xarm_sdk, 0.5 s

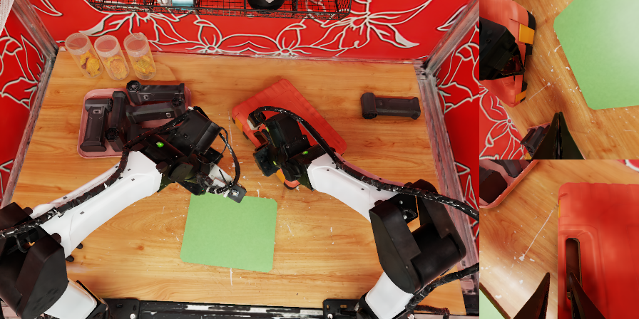R 387 -77 51, 50 31 -81, 58 -82 4, 29. L 306 46 100, 26 -32 -91, -76 51 -39, 4. Camera -2 -4 852, 41 -1 -91, 0 -100 2
right.set_servo_cartesian([387.1, -76.8, 51.2, 176.9, -36.1, 37.1])
right.set_gripper_position(256)
left.set_servo_cartesian([306.2, 46.0, 100.0, -156.6, -6.2, -126.7])
left.set_gripper_position(32)

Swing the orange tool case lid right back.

right.set_servo_cartesian([394.5, -74.1, 46.2, 176.9, -37.7, 37.4])
right.set_gripper_position(250)
left.set_servo_cartesian([306.2, 46.1, 100.0, -156.6, -6.2, -126.7])
left.set_gripper_position(30)
